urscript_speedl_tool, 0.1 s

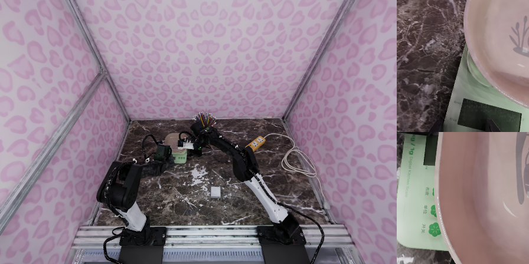R -65 860 541, -53 85 -4, -5 2 100, 9. L -197 852 501, -3 79 62, 97 -13 21, 36. Camera 885, -1 77 64, 100 1 0

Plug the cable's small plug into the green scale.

speedl(in_tool([-0.042, 0.016, -0.010, -0.04, -0.10, 0.05]), a=5) # right
rq_move(255) # right
speedl(in_tool([0.009, -0.024, -0.003, 0.08, -0.01, -0.05]), a=5) # left
rq_move(156) # left
